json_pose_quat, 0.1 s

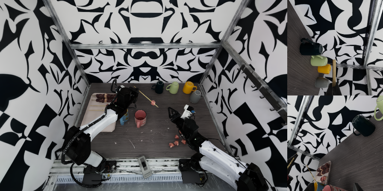R 290 -159 221, 93 34 -12, 12 -60 -79, 52. L 426 66 278, 88 -41 -25, 19 -20 96, 3. Camera -128 41 909, 62 -2 -78, -2 -100 1
{"right": {"position": [0.290, -0.159, 0.221], "rotation": [0.396, -0.718, 0.211, -0.532], "gripper": 0.052}, "left": {"position": [0.426, 0.066, 0.278], "rotation": [0.498, 0.688, 0.391, 0.354], "gripper": 0.003}}

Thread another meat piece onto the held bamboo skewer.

{"right": {"position": [0.296, -0.171, 0.184], "rotation": [0.360, -0.772, 0.178, -0.492]}, "left": {"position": [0.436, 0.084, 0.278], "rotation": [0.491, 0.680, 0.405, 0.364], "gripper": 0.000}}
